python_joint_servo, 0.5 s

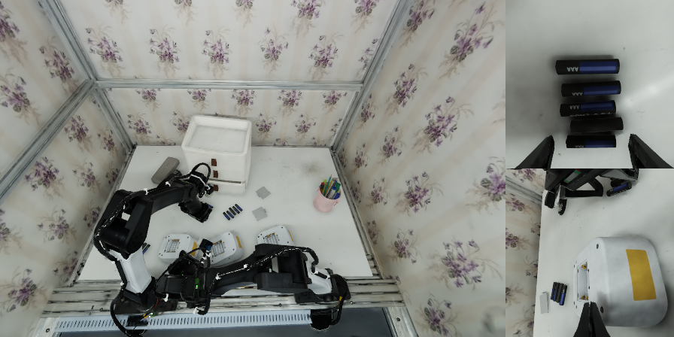R joints 88 126 81 -8 50 105, 133 192 74, 79 38 -49, -15 -64 -75, 0. L joints -24 107 64 -40 2 9, 315 156 21, 11 -9 -99, -55 -84 1, 63. Camera -145 -16 882, 64 -7 -77, -6 -100 3
right.servo_j([1.535, 2.202, 1.406, -0.145, 0.871, 1.838])
right.gripper.move(0.000)
left.servo_j([-0.424, 1.859, 1.116, -0.694, 0.043, 0.161])
left.gripper.move(0.063)

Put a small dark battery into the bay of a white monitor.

right.servo_j([1.527, 2.231, 1.394, -0.086, 0.872, 1.820])
left.servo_j([-0.425, 1.875, 1.106, -0.693, 0.033, 0.162])
left.gripper.move(0.062)
